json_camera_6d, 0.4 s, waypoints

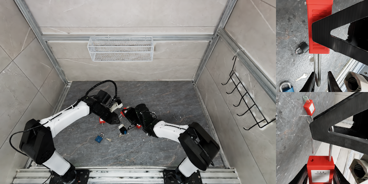R -79 132 839, -70 -16 70, -44 -67 -60, 38. L -128 180 811, 53 56 64, 69 15 -71, 24. Camera 880, 0 -65 -76
{"right": {"position": [-0.079, 0.132, 0.839], "rotation": [-0.561, 0.728, -0.395, -0.442, -0.666, -0.600], "gripper": 0.038}, "left": {"position": [-0.128, 0.180, 0.811], "rotation": [0.490, -0.814, 0.311, 0.693, 0.146, -0.706], "gripper": 0.024}}

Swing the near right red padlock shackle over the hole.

{"right": {"position": [-0.079, 0.131, 0.839], "rotation": [-0.562, 0.727, -0.395, -0.441, -0.667, -0.600], "gripper": 0.000}, "left": {"position": [-0.129, 0.179, 0.813], "rotation": [0.487, -0.815, 0.314, 0.695, 0.143, -0.705], "gripper": 0.020}}
